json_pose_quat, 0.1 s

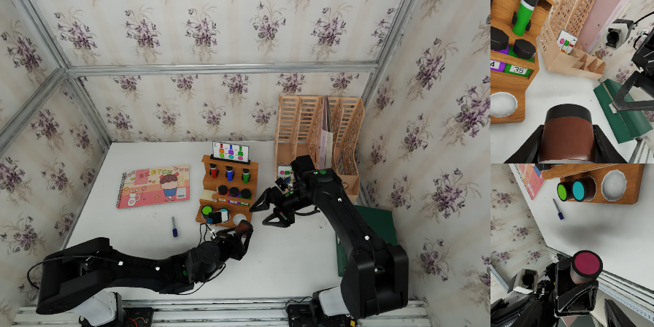R 237 -123 205, -3 78 -62, -28 -60 -75, 58. L 219 -75 143, 74 -64 -22, -42 -68 60, 44. Camera -127 -76 873, 65 -1 -76, -2 -100 0
{"right": {"position": [0.237, -0.123, 0.205], "rotation": [0.428, -0.892, 0.121, 0.077], "gripper": 0.058}, "left": {"position": [0.219, -0.075, 0.143], "rotation": [0.397, 0.780, -0.021, 0.483], "gripper": 0.044}}

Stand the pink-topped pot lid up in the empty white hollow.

{"right": {"position": [0.234, -0.123, 0.206], "rotation": [0.430, -0.891, 0.117, 0.083]}, "left": {"position": [0.224, -0.079, 0.175], "rotation": [0.430, 0.743, -0.003, 0.512], "gripper": 0.000}}
